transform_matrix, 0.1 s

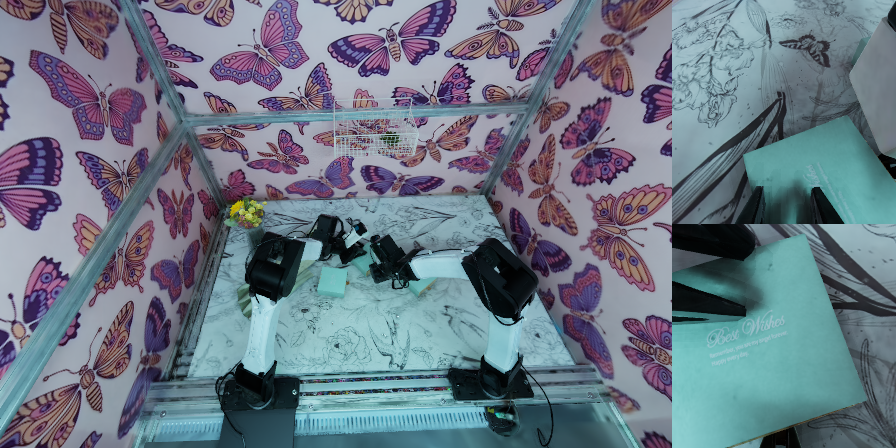R 362 -56 25, 49 17 -85, 32 -95 -1, 9. L 436 -5 49, 22 -81 -54, -97 -26 -1, 30. Camera -148 90 872, 65 0 -76, -3 -100 -2
right matrix: 0.808 0.322 0.494 0.362 0.271 -0.947 0.174 -0.056 0.524 -0.007 -0.852 0.025; gripper: 0.009
left matrix: 0.132 -0.966 0.224 0.436 -0.520 -0.259 -0.814 -0.005 0.844 -0.009 -0.536 0.049; gripper: 0.030

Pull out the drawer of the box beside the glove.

right matrix: 0.810 0.315 0.495 0.332 0.268 -0.949 0.165 -0.078 0.522 -0.001 -0.853 0.032; gripper: 0.005
left matrix: 0.158 -0.963 0.217 0.434 -0.541 -0.268 -0.797 -0.002 0.826 0.009 -0.564 0.038
